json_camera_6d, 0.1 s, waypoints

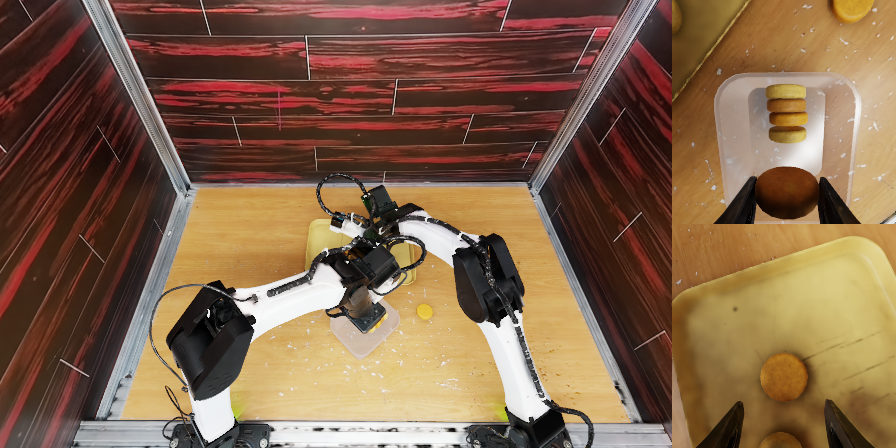R 45 73 1012, -51 38 77, 35 -73 59, 57. L 64 209 840, 20 48 86, 66 58 -48, 41. Camera 885, -1 -62 -78
{"right": {"position": [0.045, 0.073, 1.012], "rotation": [-0.786, -0.571, -0.235, 0.353, -0.728, 0.587], "gripper": 0.057}, "left": {"position": [0.064, 0.209, 0.840], "rotation": [0.722, -0.662, 0.201, 0.662, 0.577, -0.478], "gripper": 0.041}}

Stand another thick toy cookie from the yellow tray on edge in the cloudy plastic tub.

{"right": {"position": [0.044, 0.077, 1.018], "rotation": [-0.788, -0.572, -0.227, 0.355, -0.724, 0.591], "gripper": 0.058}, "left": {"position": [0.062, 0.213, 0.839], "rotation": [0.728, -0.649, 0.222, 0.662, 0.581, -0.473], "gripper": 0.034}}
